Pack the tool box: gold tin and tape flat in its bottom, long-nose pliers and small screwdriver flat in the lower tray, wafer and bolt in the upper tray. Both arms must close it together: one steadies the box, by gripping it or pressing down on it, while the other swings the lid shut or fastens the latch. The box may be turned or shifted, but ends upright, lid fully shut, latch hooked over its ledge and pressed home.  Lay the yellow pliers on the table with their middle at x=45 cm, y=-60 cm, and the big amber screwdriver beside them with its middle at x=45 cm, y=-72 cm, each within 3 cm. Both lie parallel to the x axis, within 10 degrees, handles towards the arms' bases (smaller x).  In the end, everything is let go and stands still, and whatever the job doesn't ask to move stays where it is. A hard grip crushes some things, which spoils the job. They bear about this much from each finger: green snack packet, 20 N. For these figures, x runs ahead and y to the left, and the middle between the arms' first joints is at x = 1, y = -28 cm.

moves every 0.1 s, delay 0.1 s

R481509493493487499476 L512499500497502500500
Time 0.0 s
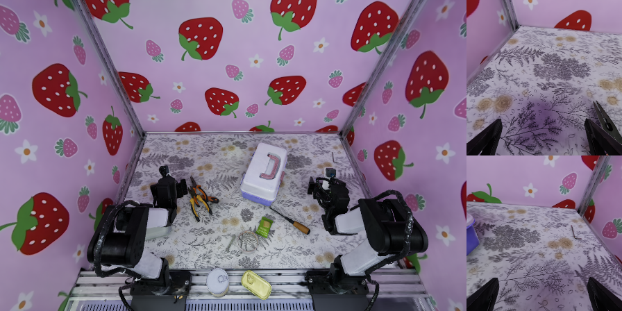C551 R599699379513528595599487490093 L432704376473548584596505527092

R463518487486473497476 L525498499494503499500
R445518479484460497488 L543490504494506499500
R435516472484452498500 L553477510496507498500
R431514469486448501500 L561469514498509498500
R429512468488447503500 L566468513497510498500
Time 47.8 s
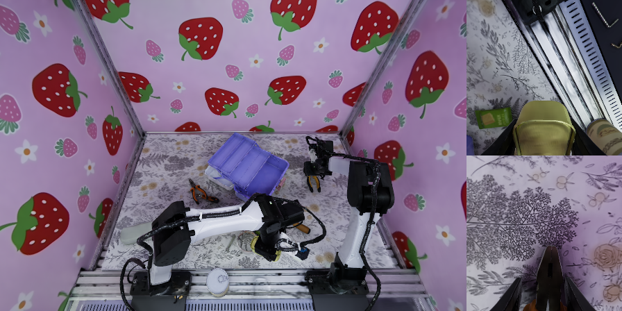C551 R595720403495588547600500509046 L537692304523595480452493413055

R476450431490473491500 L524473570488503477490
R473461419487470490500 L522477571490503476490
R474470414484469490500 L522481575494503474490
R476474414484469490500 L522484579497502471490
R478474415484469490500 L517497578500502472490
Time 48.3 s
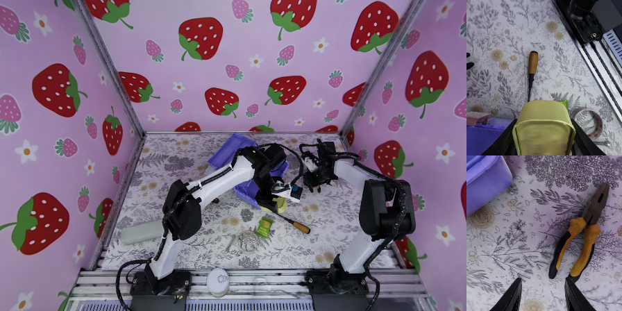C551 R584706372491596526588496546046 L544679344553581477457503410055

R479474414485469489500 L514508576503502472490
R479478419487470490500 L511518563504502476490
R480483423489471490500 L510521552505502479490
R484502440492477492500 L509523532504503484490
R487518455495482494500 L506527518502504488490
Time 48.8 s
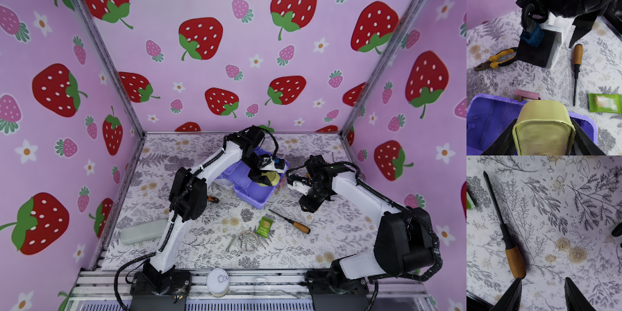C551 R574701344494600507565498576046 L542686369569571483463514408055

R495527469496489495500 L503532507500504492490
R497527480498492496500 L499535505499504495490
R498513497503496498500 L496537507503503502490
R498503506505498499500 L492538511507501509490
R498496510506500500500 L490537512513500519490
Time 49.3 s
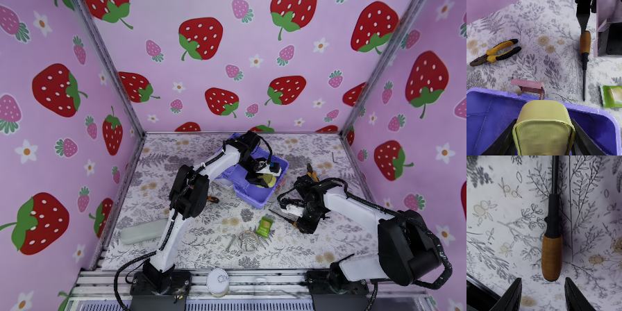C551 R572712330500600495553504585046 L540696372569571483461516409055

R499494509505500500500 L488538512518499527490
R500494507504500500500 L487539514523498534490
R500494505503500499500 L490535514526499537490
R500495505 L494533513525499534490
R499495505 L495534513523499531490
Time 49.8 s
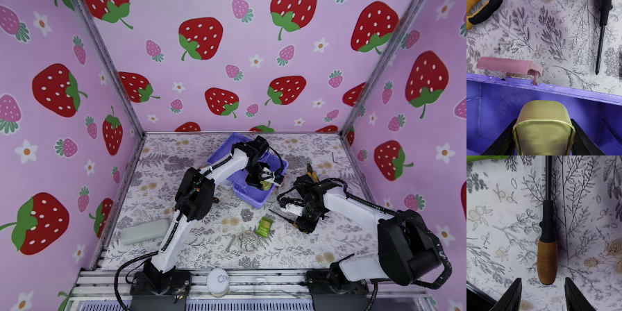C551 R572712331500600498553501585046 L537706374537593504453523415055

R499495505 L496536509517499525490
R499495504 L499538506513499520490
R499495503 L499529506508499513490
R499497502 L499518506506499507490
L500509508504498503490
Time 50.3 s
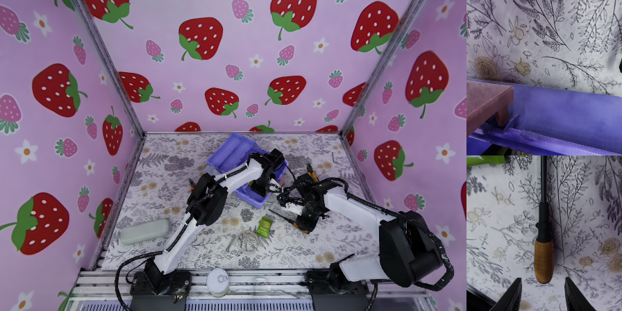C551 R572711332500600501553499585046 L537716373515597516446522419055

L501505508504498501490
R500501498 L502505507503499500522
R500501498 L502505506503499500522
R500501498 L502505505502499500517
R501501498 L502505503
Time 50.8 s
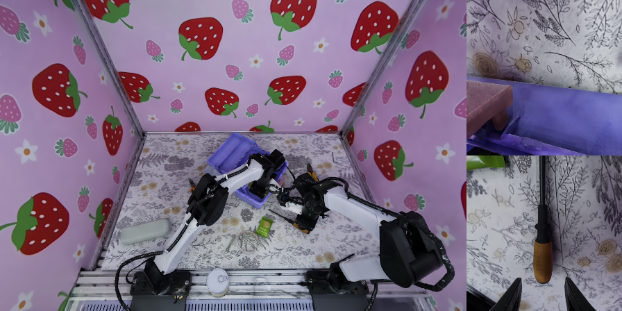C551 R572711333500600501553499585046 L536716375514597520446524420076

L501506501
L500506500
L499507498
L499505498
L499503498
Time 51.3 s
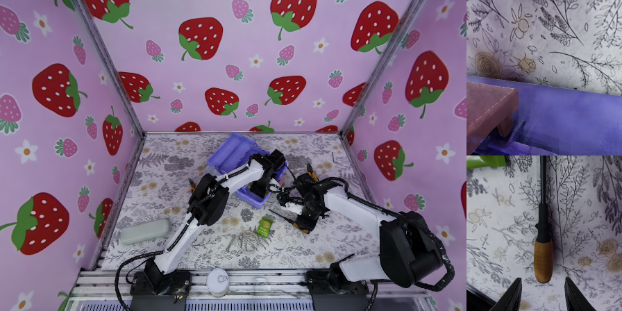C551 R572711333500600501553499585046 L537717376514597521446525420076

L499502499
L500501499
L500502499
L500501499
hold
hold
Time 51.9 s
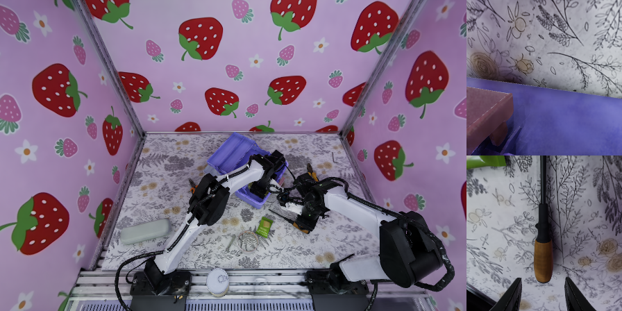C551 R572711333500600501553499585046 L537718376513597520446524419076

hold
R499509503501499501500
R499517507503498501500
R499523506
R498524506502498501500
R498520507
R498518506502499501500
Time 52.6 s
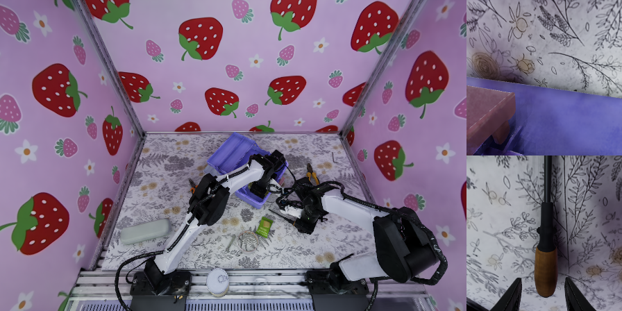C551 R572717331500600500552500585046 L537718376513597520446524419076

R498514504
R499511503500499500500
R499506503
R499504503
R499502504
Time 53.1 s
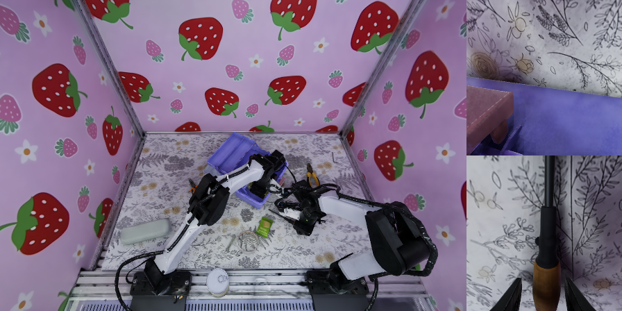C551 R572721331501600499552501585046 L536718376513597520446524419076

R499502504
R499502504501499501489
R499502503501499501489
R499501502501499501494
hold
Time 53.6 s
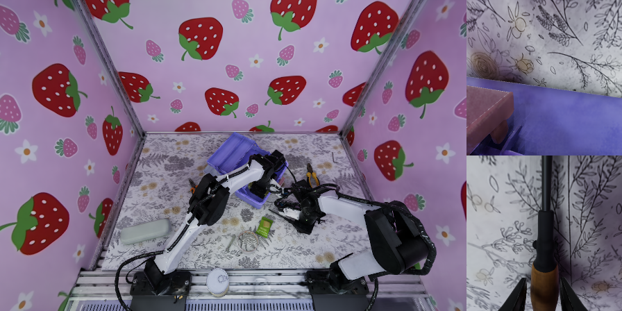C551 R572721332500600500552500586035 L536718376513597520446524419076

hold
hold
R501500498499500500475
R500500498499500500475
R500500498500500500487
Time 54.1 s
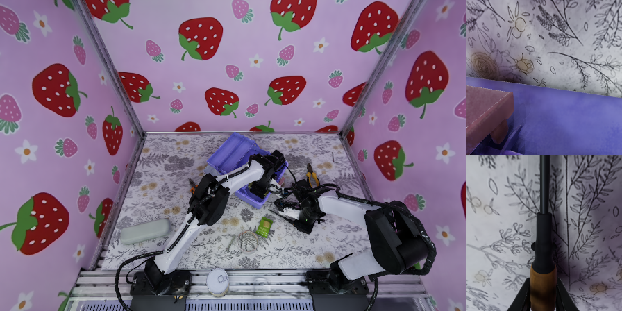C551 R572721333500600500551500586024 L536718376513597520446524419076

R500500499500500500487
R500500498500500500487
R501498497499500500490
R502496495498500499490
R502490495
R502485494498500499490
R502477495
R500471500
R497468507503500501490
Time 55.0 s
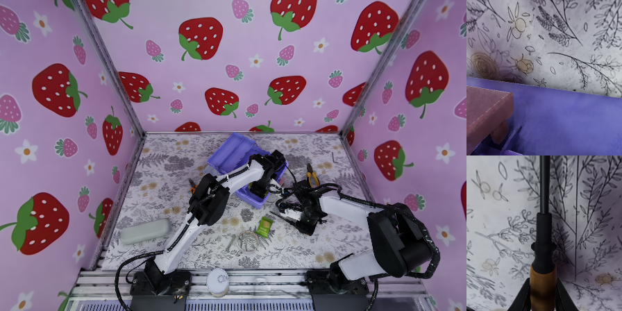C551 R573719330501600497551502586024 L537718376513597520446524419076

R496469509504500502490
R497477506
R498484504
R499489503
R498490504
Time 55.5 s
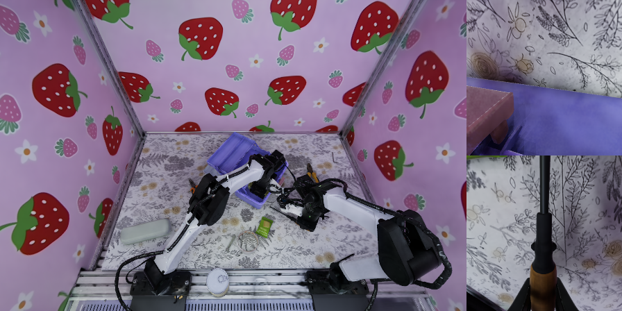C551 R572713331500600499551501586024 L537718376513597520446524419076

R498490506
R497490506
R497492506
R499495503
R500498501
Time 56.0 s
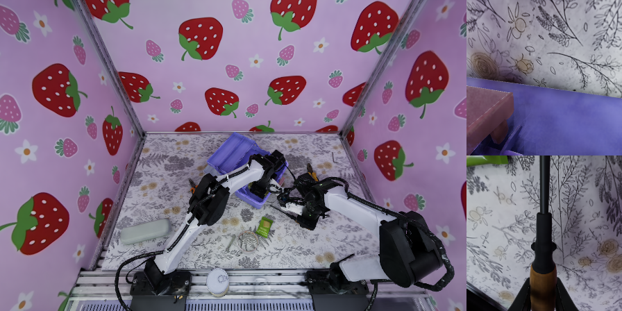C551 R572711332500600500551500586024 L537718376513597520446524419076

hold
hold
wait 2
R515499494500497499490
R530499486499494499490
R548499479499496499490 L496491496499500501500
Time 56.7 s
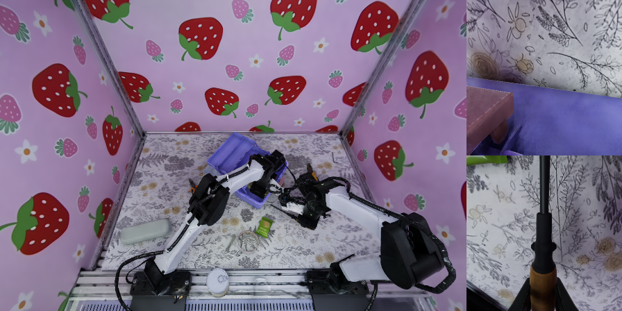C551 R574709333499600502551499586024 L537718376513597520446524419076

R557503472497498498490 L492482491498500502500
R555503499497512499490 L489467487498499502500
R549502529497524499490 L487453485498499502500
R545501555497531500490 L486429486500493499500
R543499569499536500490 L485412488501487496500
